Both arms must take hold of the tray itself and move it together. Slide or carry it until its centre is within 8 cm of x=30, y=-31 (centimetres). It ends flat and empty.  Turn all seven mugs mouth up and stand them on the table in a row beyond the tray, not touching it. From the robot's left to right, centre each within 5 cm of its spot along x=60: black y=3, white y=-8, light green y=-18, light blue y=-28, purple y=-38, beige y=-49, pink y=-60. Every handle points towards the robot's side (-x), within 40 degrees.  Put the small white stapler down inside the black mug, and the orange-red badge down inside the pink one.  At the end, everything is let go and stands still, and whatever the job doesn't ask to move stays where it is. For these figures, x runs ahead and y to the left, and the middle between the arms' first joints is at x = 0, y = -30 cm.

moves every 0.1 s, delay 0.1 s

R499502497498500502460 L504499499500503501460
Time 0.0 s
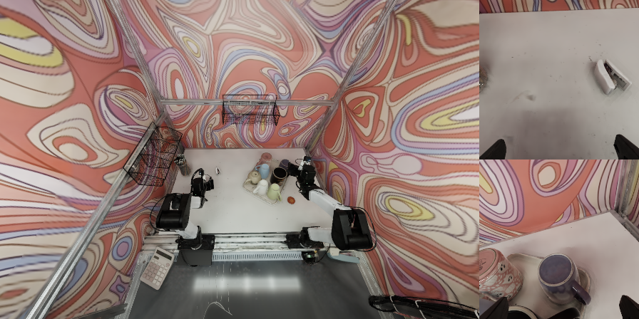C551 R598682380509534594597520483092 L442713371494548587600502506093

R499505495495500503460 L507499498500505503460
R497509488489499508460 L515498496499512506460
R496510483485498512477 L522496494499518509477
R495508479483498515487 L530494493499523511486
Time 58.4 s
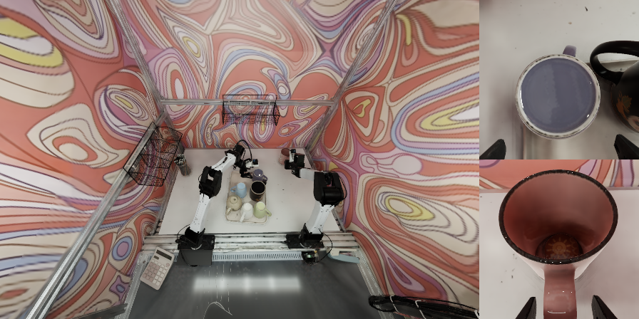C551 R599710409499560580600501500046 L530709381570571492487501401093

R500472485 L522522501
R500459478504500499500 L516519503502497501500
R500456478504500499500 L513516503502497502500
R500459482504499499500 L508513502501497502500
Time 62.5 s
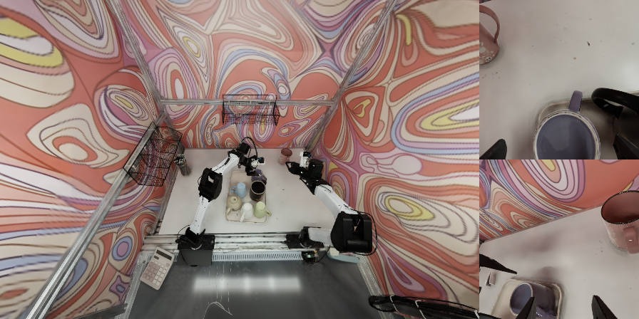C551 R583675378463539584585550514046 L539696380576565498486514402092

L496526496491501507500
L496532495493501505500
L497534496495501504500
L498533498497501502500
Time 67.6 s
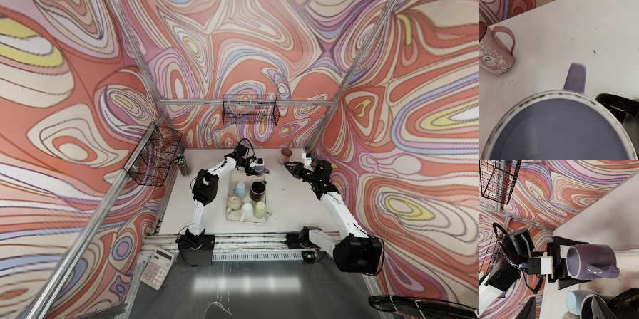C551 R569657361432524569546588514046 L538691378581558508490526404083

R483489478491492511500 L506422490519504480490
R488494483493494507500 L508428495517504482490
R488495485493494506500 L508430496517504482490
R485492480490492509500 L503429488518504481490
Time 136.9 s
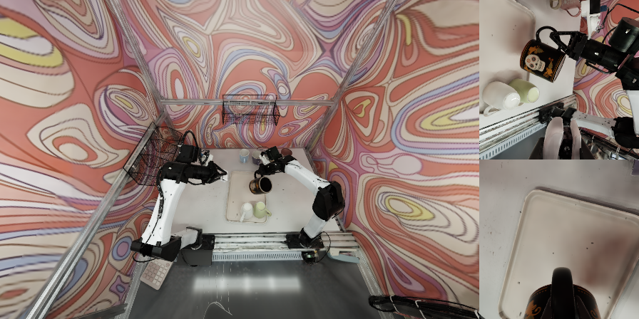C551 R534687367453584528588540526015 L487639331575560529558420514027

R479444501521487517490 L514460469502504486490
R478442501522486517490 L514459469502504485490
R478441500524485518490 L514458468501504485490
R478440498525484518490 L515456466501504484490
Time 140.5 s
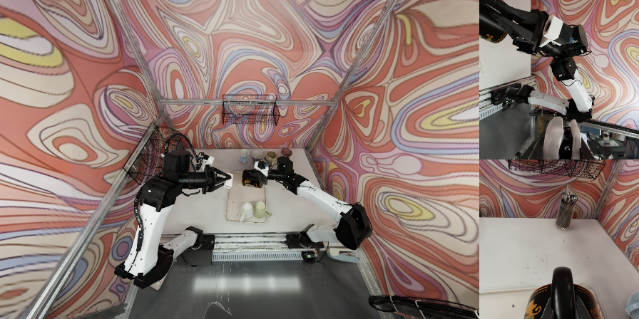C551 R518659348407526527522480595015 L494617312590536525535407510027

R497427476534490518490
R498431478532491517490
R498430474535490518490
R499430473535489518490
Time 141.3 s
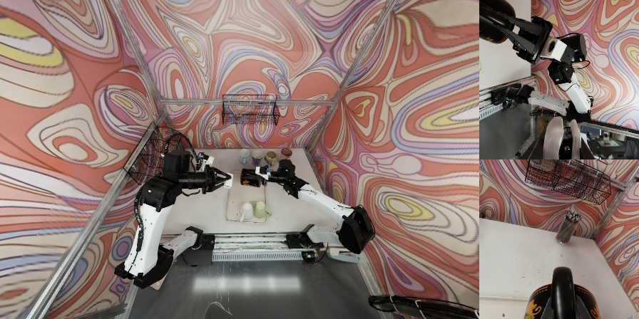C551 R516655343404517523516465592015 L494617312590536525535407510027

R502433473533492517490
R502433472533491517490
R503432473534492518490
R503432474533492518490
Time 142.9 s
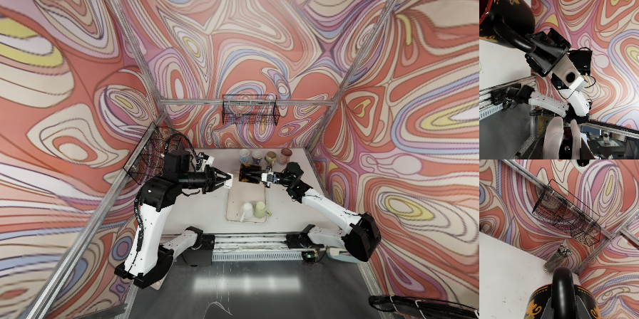C551 R516641334401499514512441580015 L494617312590536525535407510027

R501486503506502504490
R501489503504502503490
R501493503502501502490
R500496503
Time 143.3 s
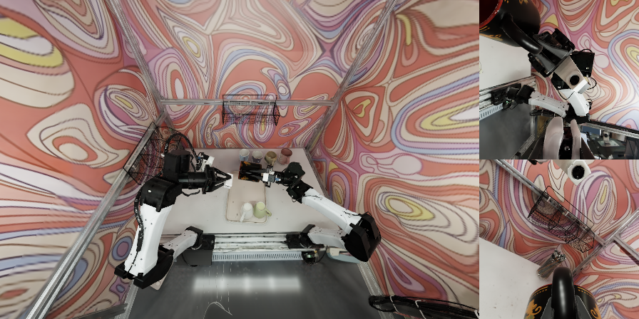C551 R516638334401495514514438577015 L494617312590536525535407510027

R500499503
R500501502
R500503503
R500503503
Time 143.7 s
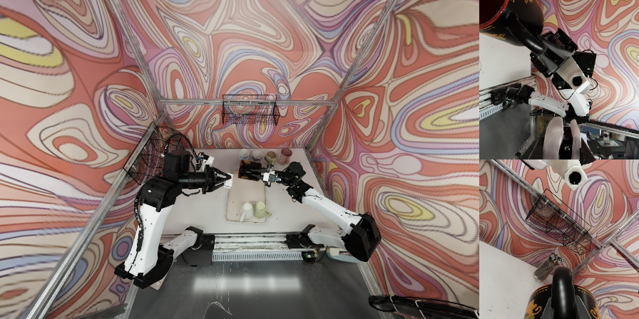C551 R516636334401493514515436576015 L494617312590536525535407510027

R500503502
R500503502
R499503502
R499503502
R499503501
R499503501
R500503501
R500499492507499501490
R500496483515497503490
R501493476522496505490
R502492468528494507490
R504492463530494508490
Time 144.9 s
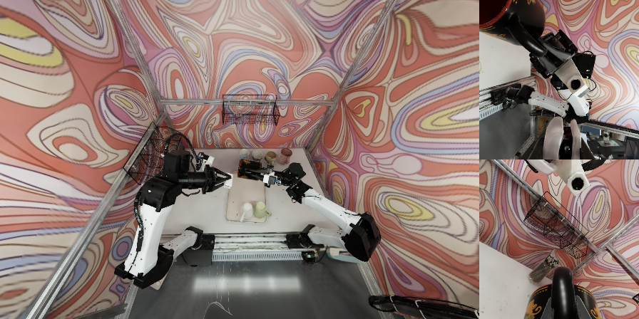C551 R515636332401490512516430570015 L494617312590536525535407510027

R505490461533493510490
R506489459534494511490
R507490459534494511490
R508492459534495511490
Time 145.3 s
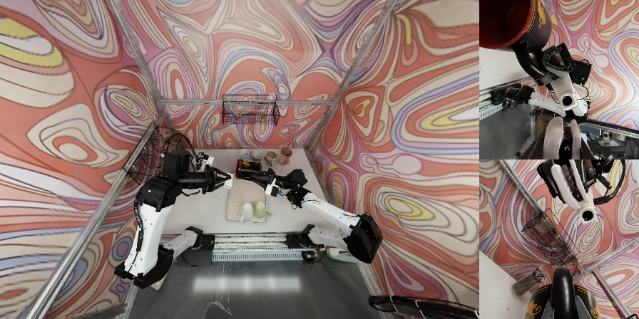C551 R515634324402481503518416551015 L494617312590536525535407510027

R509493459534496511490
R510495459534497512490
R510498460533498512490
R509499470526499510490
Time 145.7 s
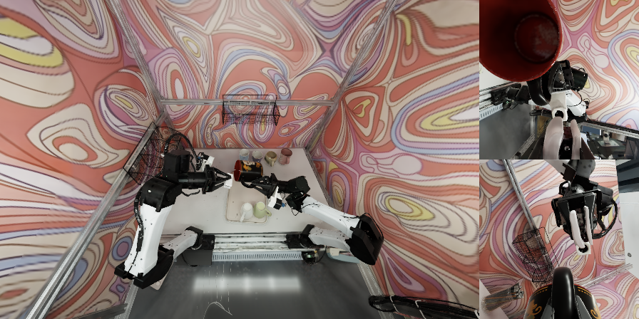C551 R516632314404473492524407527015 L494617312590536525535407510027

R509500473523500509490
R508502476521500508490
R508505476520500508490
R506506480516500506490
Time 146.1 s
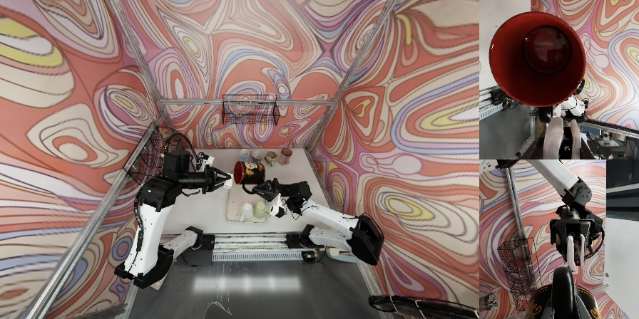C551 R518631308407467484532406509015 L494617312590536525535407510027

R506507482514501505490
R505507484512501504490
R505509485512501504490
R505509485511501504490
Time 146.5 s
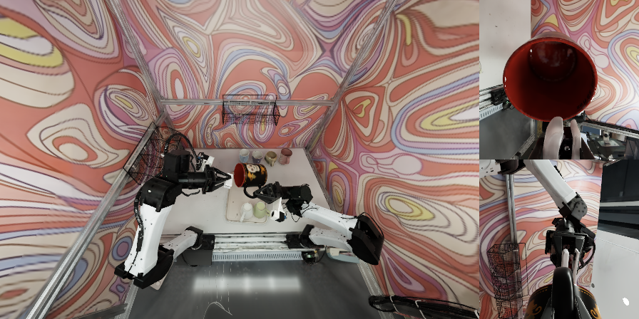C551 R518630303409465479537407498015 L494617312590536525535407510027

R505509487510501504490
R504510488508501503490
R504509490507501502490
R503510492505501501490
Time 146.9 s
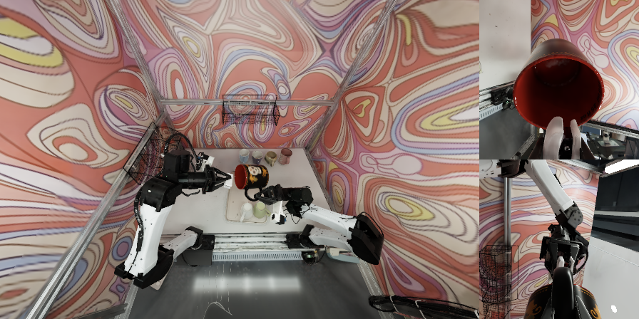C551 R519630301410463476540409490015 L494617312590536525535407510027

R502510494503501500490
R502510495
R502511496
R502511496
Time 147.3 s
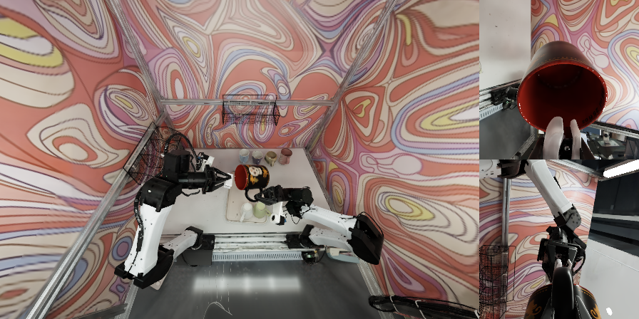C551 R519630300411462475541410488015 L494617312590536525535407510027

R501509497
R500504498
hold
hold
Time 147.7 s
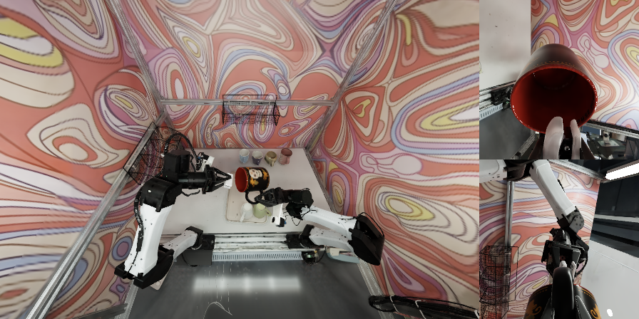C551 R520632299410463475541410487015 L494617312590536525535407510027

hold
R500501502
R499501502
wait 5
L503502501501499501490
L505503503
L513508507502497501490
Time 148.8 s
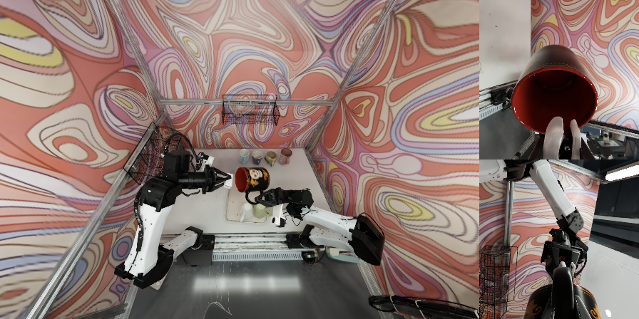C551 R520632298410463475541410486015 L494617312590536525535407510027

L520513512502495502490
L525517517501494502490
L525514523502493501490
L521510524502492500490
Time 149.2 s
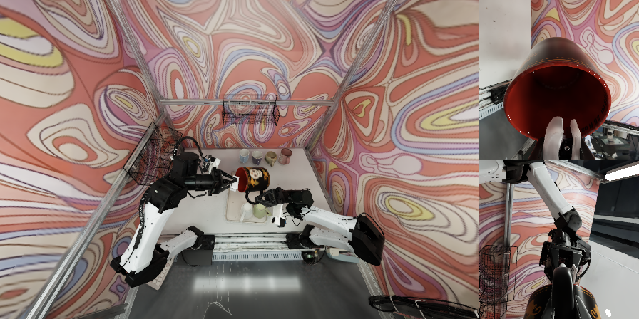C551 R520632299410463475541410486015 L501620311590537522536407508027

L519508523502492500490
L516507520502493500490
L514507517501494500490
L512507515501495500490
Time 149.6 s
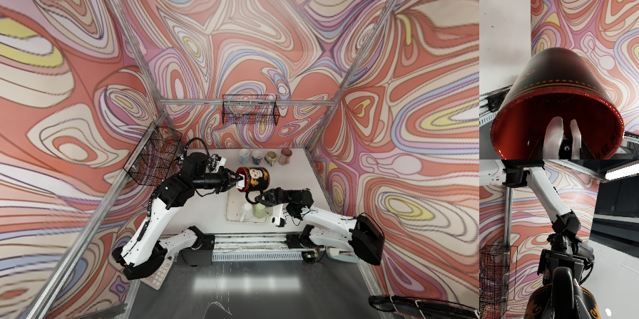C551 R520632299410463476541410486015 L506622315589537525536407509027

L511507513501496500490
L510507512501496500490
L510507511501496500490
L511507511501497500490
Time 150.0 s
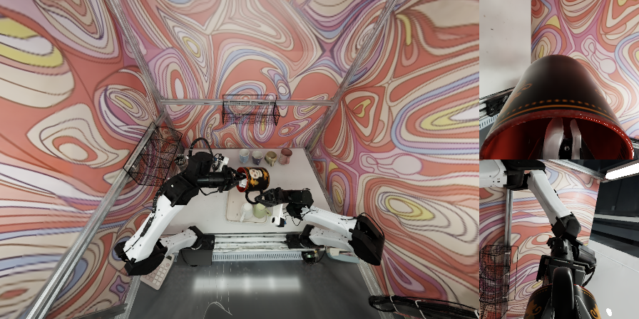C551 R520632299410463476541410487015 L509623317589537526536407509027

L508506509501497500490
L505504508501497500490
L504505507501497501490
L503505507501497501490
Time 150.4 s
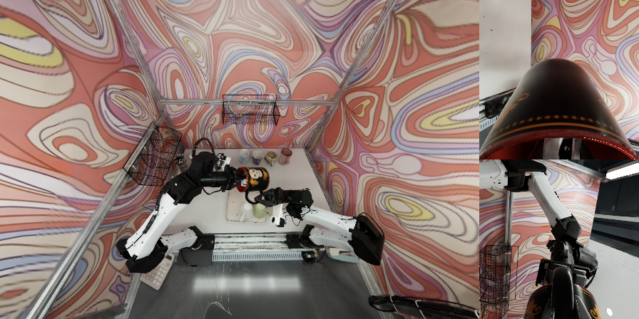C551 R520633299410463476541410487015 L511624318589538526536407510027

L503505506
L503504506
L503504505
L502502504
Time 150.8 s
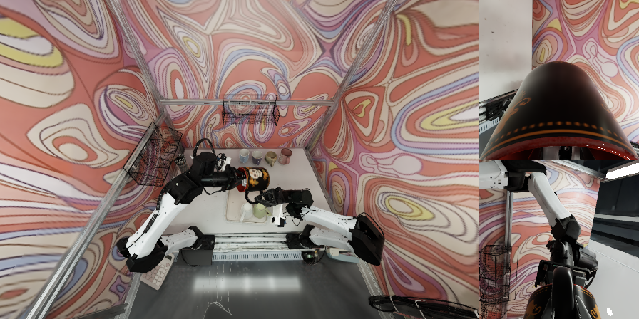C551 R520633299410463476541410487015 L511625319588538527537408510027

L501501503
hold
hold
hold
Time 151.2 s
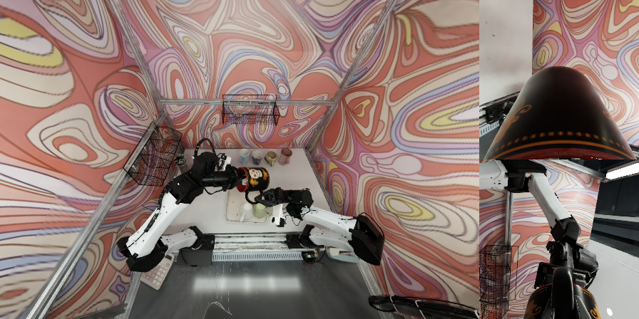C551 R520633299410463476541410487015 L512625320588538529537408510027

hold
L500501499500500500524
L500501499500500500524
L500500499500501500520
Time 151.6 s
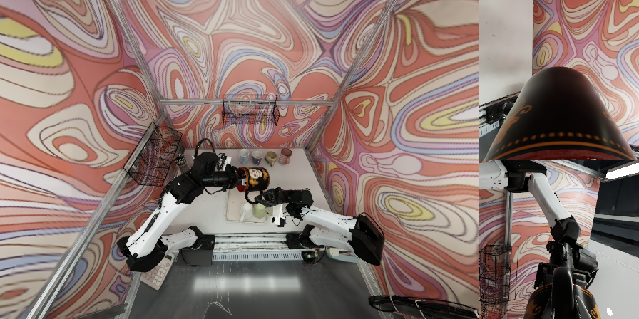C551 R520633299410463476541410487015 L512626320588538529537408510040

hold
L499498499
L498498499
R500500500 L489494496
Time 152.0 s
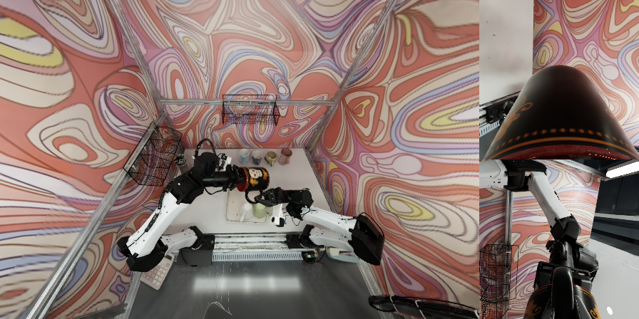C551 R520633299410463476541410487015 L512626320588538529537408510050

R499500501 L481490492
R492500511501501499490 L468488487502499500500
R487499521502503498490 L460485480504499500500
R486496521503503499490 L464489478504500500500
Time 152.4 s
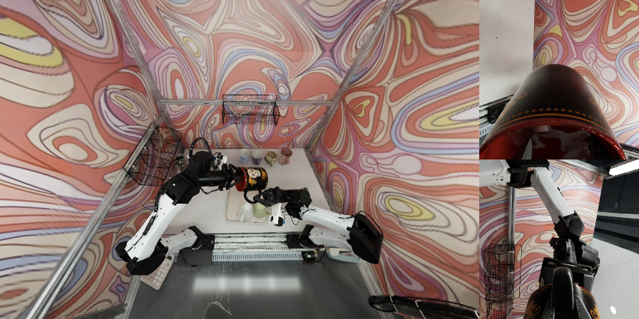C551 R518634301409465477539408489015 L506624320587538531536407510050

R485494526504505499490 L469496480506499501500
R483493529505506499490 L475506483507497502500
R479494536505507499490 L475512486508495502500
R484494528505506500490 L482515492505496503500
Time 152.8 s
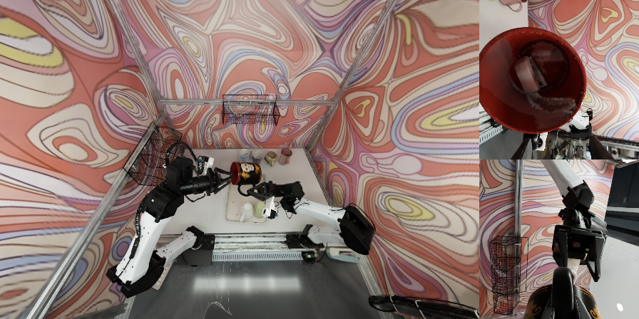C551 R512635308408468480535407489015 L496619315587532538533406503050

R484496529505507499490 L484513499506493502500
R483494531505507499490 L485512502508492501500
R480491538505508499490 L481514504511489500500
R485491531505508500490 L484506505510491500500
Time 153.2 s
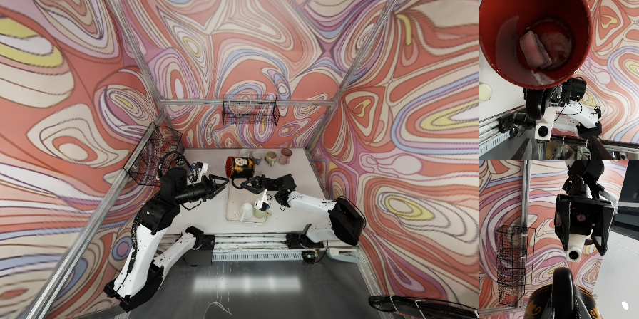C551 R504637319405472484530406486015 L490624312584529546534406499050

R485494531504508500490 L486503509512490499500
R484494532505508499490 L488503514513488499500
R481492536505508499490 L486508515513486498500
R484491533505508500490 L486505522516483496500
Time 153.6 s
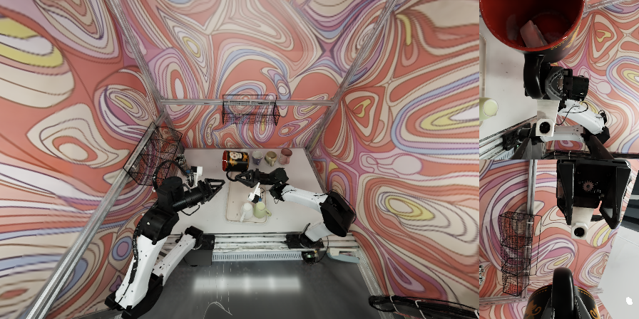C551 R499638327404475489526405485015 L486627313580524555533406493050

R489491526505507500490 L488503528518481494500
R495490515505505501490 L492501532517481492500
R500487507506503502490 L493496533515481491500
R503485503507502503490 L492489531514482491500
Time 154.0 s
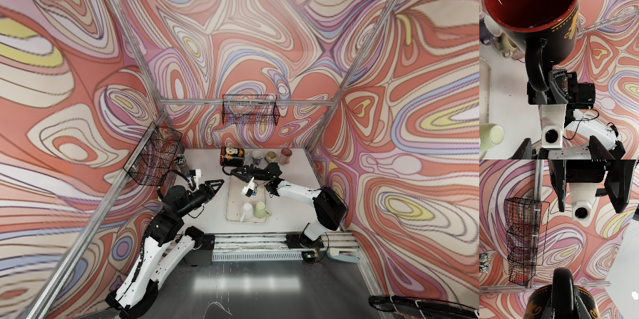C551 R493640337402479496521403485015 L485634319572513568532406485050

R504484501507501504490 L492486525512484492500
R504483500507501504490 L492487520511487493500
R504483500507501504490 L494489516509489494500
R504484500507500504490 L495493515507490495500
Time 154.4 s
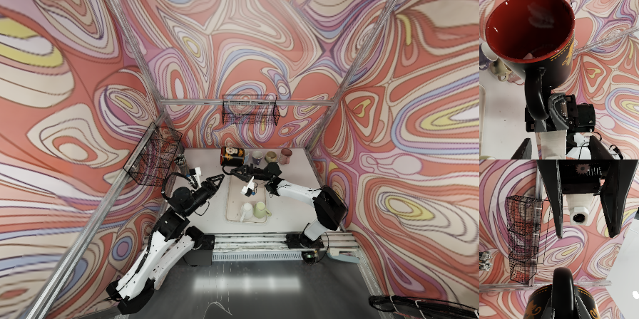C551 R493639337402479497521404484015 L484633326564502577529406479050

R503488499505500503490 L497495513506492495500
R503492497504499503490 L497497513505492496500
R502495496502499502490 L497499513503493496500
R501496496 L498499511502495497500
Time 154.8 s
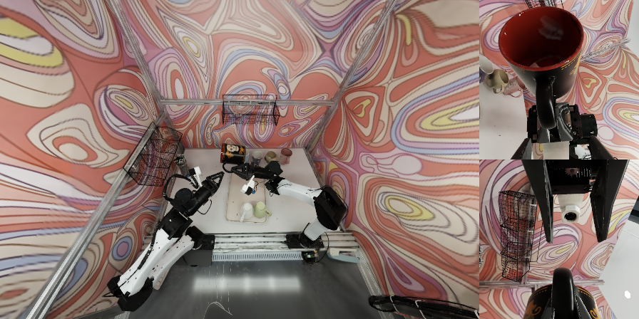C551 R494637338403477497523405480015 L484632329559496580526407476050

R501498496 L499500509502495498500
R500499497 L499501507501496499500
R500500497 L499501506500497499500
R500500497 L498502505
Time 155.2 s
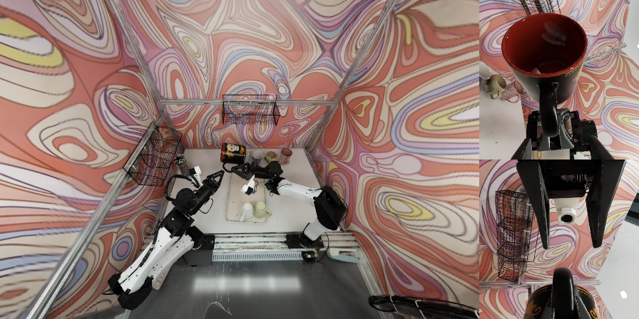C551 R494636338403476497524405479015 L484632330557493582525407474050

L498502505
L499502504
L499503503
L499503503
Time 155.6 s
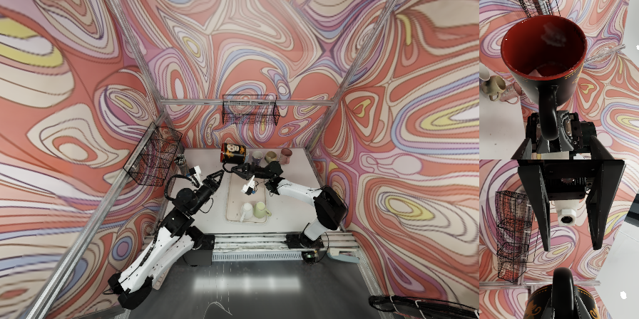C551 R494636338403476496524405479015 L484631331557492582525407474050

L499502502
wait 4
L501501503
L502503506499500500500
L506504512498500500500
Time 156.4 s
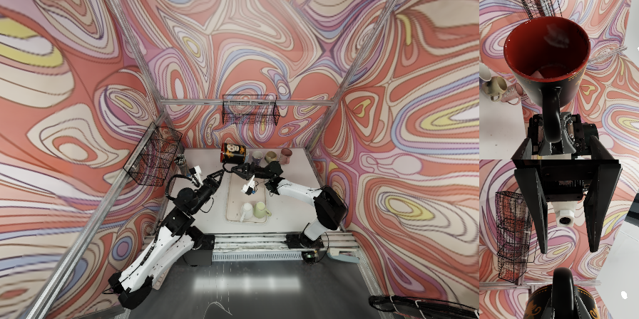C551 R494636338403476496524405479015 L484632331556493583525406475050

L508504516
L509502517498500500500
L506498511
L506493506
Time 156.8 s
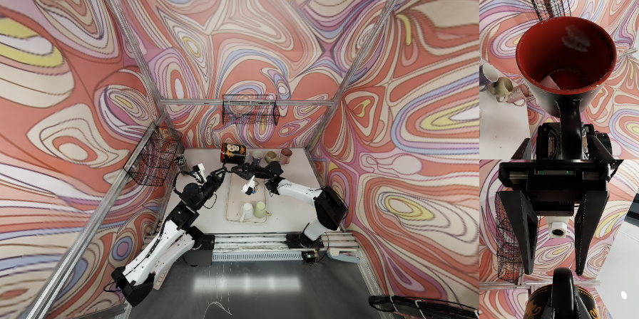C551 R494636338403476496524405479015 L486635337554497584527406479050

R500502501 L504488504503501497500
R500503501 L504487504503501497500
R500503501 L505488505503501498500
R499503500 L505488505503501498500
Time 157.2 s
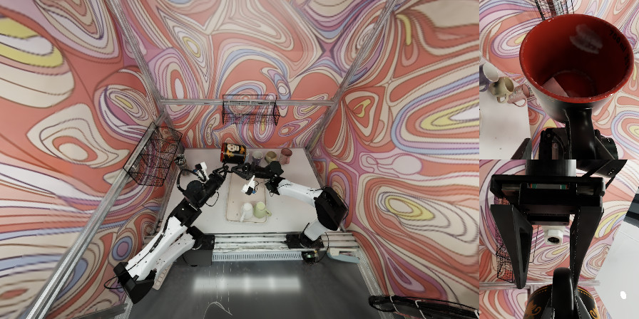C551 R494635337403476496525405479015 L488637340554498584527406481050

R499502500 L504487504503501498500
L503485502503501498500
L501484500503501498500
L500484499503501498500
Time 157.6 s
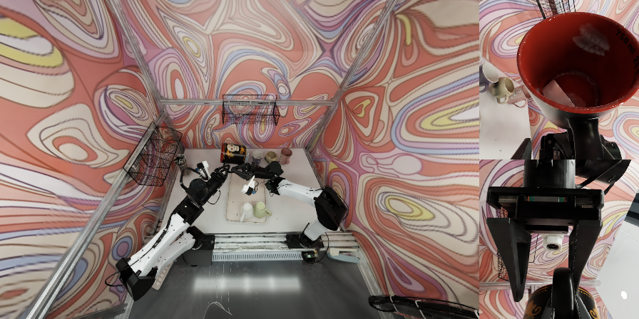C551 R494636337403476496524405479015 L490637342554499584527406481050

L500484498503501498500
L500484497503501498500
L499484497503501498500
L499484497503501498500
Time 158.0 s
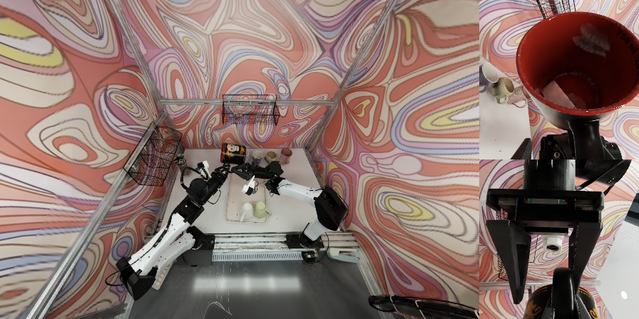C551 R494636337403476496524405479015 L490637342554498584527406481050

L499487497503501498500
L500492498
L500497498
L500498498500501500460
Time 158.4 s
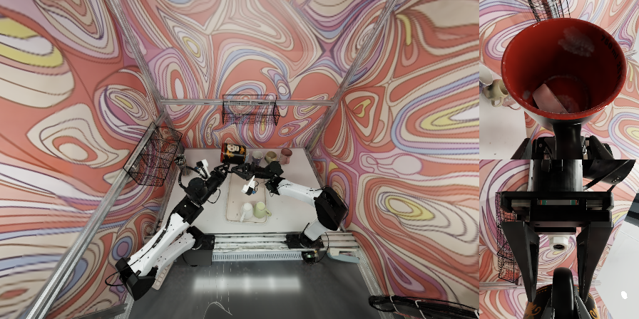C551 R494636337403476496524405479015 L490634342554496584525406479050

L500498498500501500460
L500498499500500500469
L499501500500500500485
L499501500500500501485
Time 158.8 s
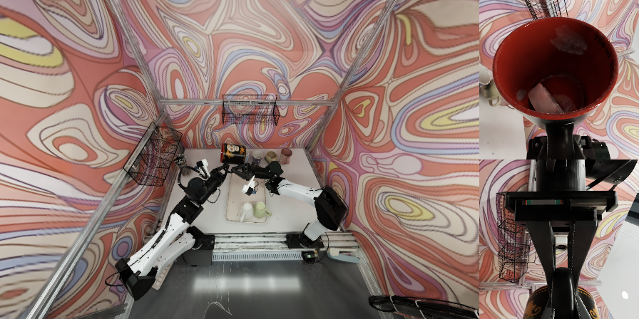C551 R494636337403476496524405480015 L490633342555495583525406478016

L499501500500500501485
L500502500
hold
hold
L500502501
L500502501
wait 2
R500500500501500500532
R500500501501500500532
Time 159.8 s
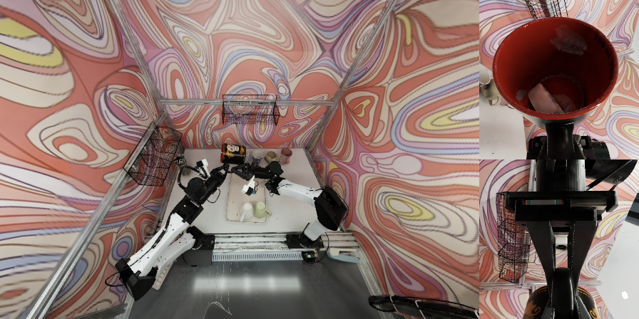C551 R494636337403476496524405479018 L490633342556495583525406478016

R500501501499500500525
R499504502497500498500 L501492499503500498490
R498504502497500498500 L501492499503500498490
R499504502497500498500 L501492499503500498490
R499504502497500498500 L500492499503500498490
R499504502497500498500 L499493500503500498490
R505506502497500498500 L499493500503500498490
R513508502497500498500 L500493500503500498490
R526512502497500498500 L497498504502500501490
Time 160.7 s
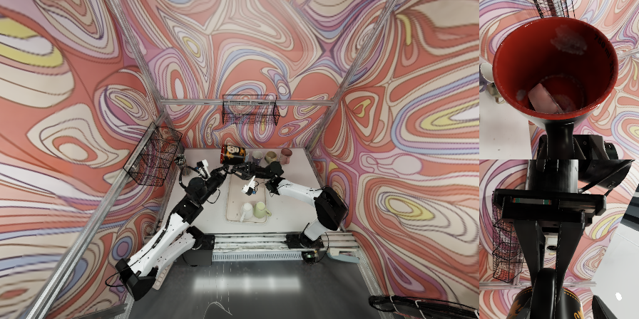C551 R494635337403475495526406476047 L490635342555499583527406481016

R539516501497500497500 L492503509501499504490
R537514500498500498500 L490504509501498504490
R528513496496500496540 L481510517501496508490
R519512492495501495540 L475518524500495512490
